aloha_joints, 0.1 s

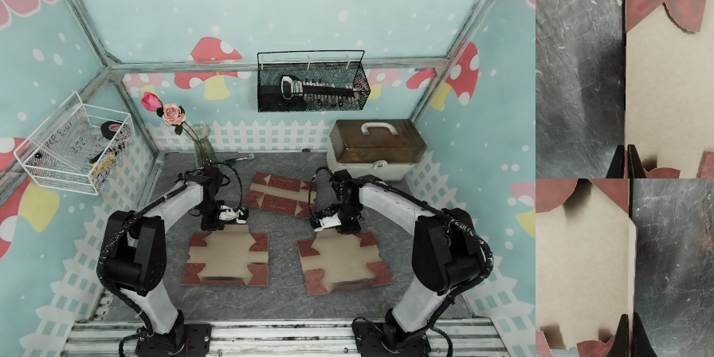R joints 18 104 73 -61 0 -80, 305 -210 59, -3 -1 -100, 99 12 -3, 1. L joints -14 105 74 -58 7 78, 319 206 61, -1 -13 -99, -100 2 1, 2. Camera -52 41 797, 62 0 -78, -1 -100 0
[-0.239, 1.826, 1.296, -1.016, 0.123, 1.360, 0.02, 0.308, 1.814, 1.278, -1.058, -0.004, -1.401, 0.02]

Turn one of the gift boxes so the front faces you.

[-0.242, 1.835, 1.292, -1.021, 0.127, 1.357, 0.00, 0.307, 1.810, 1.279, -1.067, -0.004, -1.401, 0.00]
